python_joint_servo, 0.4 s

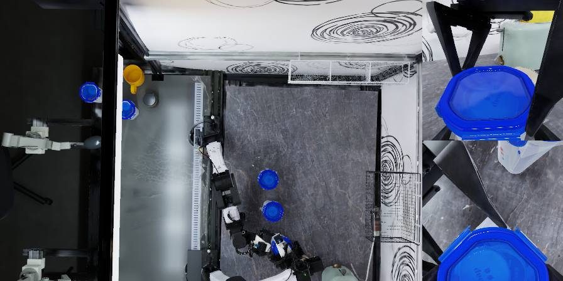R joints 16 110 98 -84 -19 -107, 312 -161 148, -19 29 -94, 86 52 -1, 86. L joints -74 130 69 54 -60 -5, 281 -156 119, 96 -25 -8, -25 -97 -2, 73. Camera 23 256 2016, -1 2 -100, 100 2 -1
right.servo_j([0.271, 1.923, 1.709, -1.467, -0.332, -1.864])
right.gripper.move(0.086)
left.servo_j([-1.287, 2.268, 1.200, 0.950, -1.044, -0.081])
left.gripper.move(0.073)

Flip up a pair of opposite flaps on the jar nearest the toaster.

right.servo_j([0.270, 1.928, 1.704, -1.461, -0.334, -1.865])
right.gripper.move(0.083)
left.servo_j([-1.261, 2.290, 1.236, 0.956, -1.047, -0.073])
